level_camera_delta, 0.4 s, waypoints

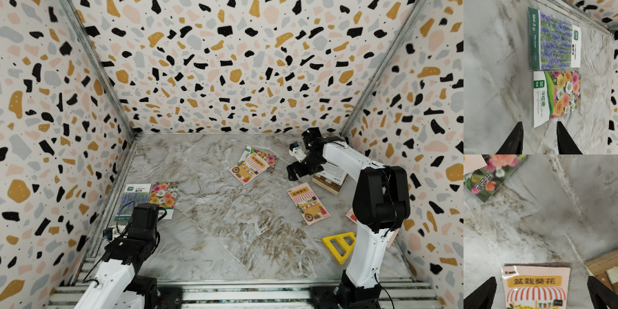R 304 725 496, -7 98 19, 93 -1 37, 94. L -288 703 269, -34 74 58, -2 -62 79, 33. Camera 795, 1 77 64, 100 -1 0

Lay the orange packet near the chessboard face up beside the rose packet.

R535469452486497506501 L500500500500500500501
